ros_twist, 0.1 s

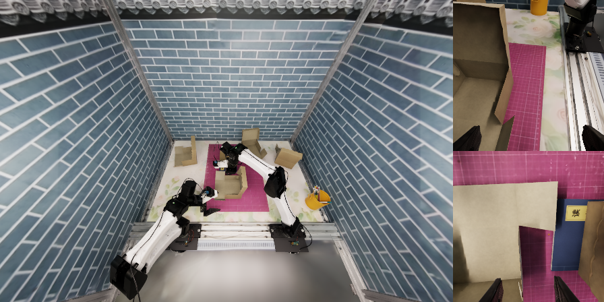R 336 41 129, 7 19 -98, 100 -2 7, 47. L 122 110 153, 12 -89 -44, -99 -14 1, 94. Camera -123 62 884, 64 -1 -76, 0 -100 1

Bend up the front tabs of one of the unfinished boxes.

right_twist: {linear: {x: 0.007, y: -0.017, z: -0.029}, angular: {x: -0.05, y: 0.04, z: 0.01}}
right_gripper: {position: 0.046}
left_twist: {linear: {x: -0.004, y: 0.000, z: 0.000}, angular: {x: 0.00, y: 0.00, z: 0.00}}
left_gripper: {position: 0.094}
